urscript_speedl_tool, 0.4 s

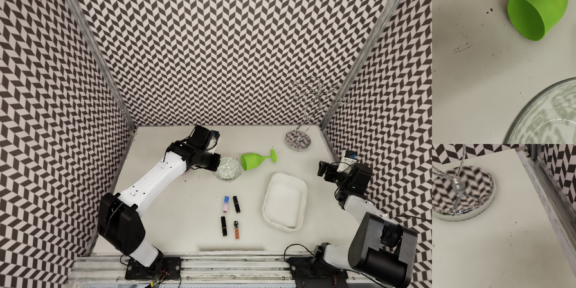R 497 738 474, 15 44 89, 97 11 -22, 94. L -12 673 451, 41 83 39, 87 -22 -45, 7. Camera 876, -1 77 63, 100 2 0

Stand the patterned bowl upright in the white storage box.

speedl(in_tool([0.000, 0.000, 0.000, 0.00, 0.00, 0.00]), a=5) # right
rq_move(0) # right
speedl(in_tool([0.005, 0.110, 0.024, -0.18, -0.08, 0.26]), a=5) # left
rq_move(255) # left
